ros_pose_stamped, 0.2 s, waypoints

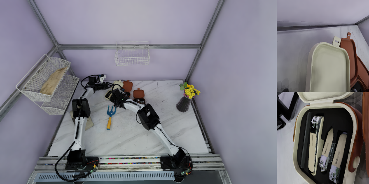R 497 165 31, 58 52 -62, -15 -69 -71, 0. L 650 197 44, 42 -85 -32, -47 -51 72, 68. Camera -119 -56 883, 63 -1 -78, -1 -100 0
right_pose: {position: {x: 0.4968, y: 0.1651, z: 0.0314}, orientation: {x: -0.882, y: 0.184, z: -0.256, w: 0.351}}
right_gripper: {position: 0.0000}
left_pose: {position: {x: 0.6495, y: 0.1968, z: 0.0441}, orientation: {x: 0.807, y: -0.097, z: 0.321, w: 0.486}}
left_gripper: {position: 0.0676}

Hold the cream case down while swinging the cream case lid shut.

right_pose: {position: {x: 0.4928, y: 0.1606, z: 0.0235}, orientation: {x: -0.889, y: 0.186, z: -0.247, w: 0.337}}
left_pose: {position: {x: 0.6525, y: 0.1906, z: 0.0487}, orientation: {x: 0.798, y: -0.109, z: 0.329, w: 0.493}}
left_gripper: {position: 0.0680}
